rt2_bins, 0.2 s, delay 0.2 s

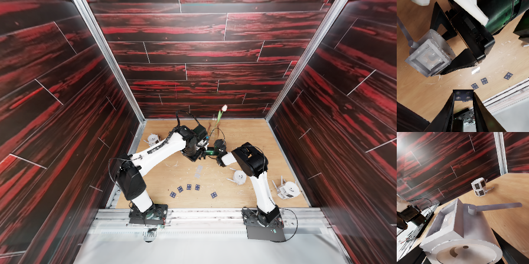R 337 91 107, 0 100 -1, 89 -1 -46, 72. L 258 82 166, 10 -4 -99, -58 -82 -2, 32. Camera -58 26 795, 63 4 -78, 5 -100 -1

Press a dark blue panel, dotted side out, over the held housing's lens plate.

0 128 128 128 128 128 128 172 143 128 132 125 127 157 196
